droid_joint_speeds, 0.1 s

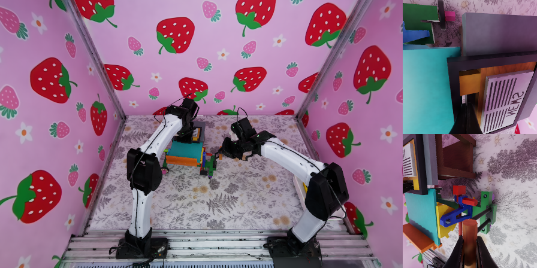R joints 32 99 81 -39 -16 47, 360 -31 169, 33 53 -78, -9 -81 -58, 15. L joints -23 122 120 -72 -4 -105, 444 132 164, 27 -3 -96, 95 -13 27, 0. Camera -122 61 885, 64 0 -77, -1 -100 -1

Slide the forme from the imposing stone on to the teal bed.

[0.00, 0.00, 0.00, 0.00, 0.00, 0.00, 1.00, -0.01, 0.00, 0.00, 0.01, -0.03, -0.04, 1.00]
